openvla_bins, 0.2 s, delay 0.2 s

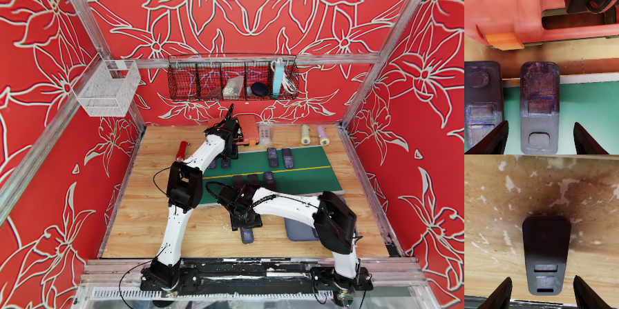R 51 279 816, 2 61 79, 99 -12 7, 66. L -30 9 998, 0 30 95, 100 -2 0, 67. Camera 864, -2 -61 -79

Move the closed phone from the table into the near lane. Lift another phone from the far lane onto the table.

128 130 132 128 128 128 177 128 131 132 130 128 127 186
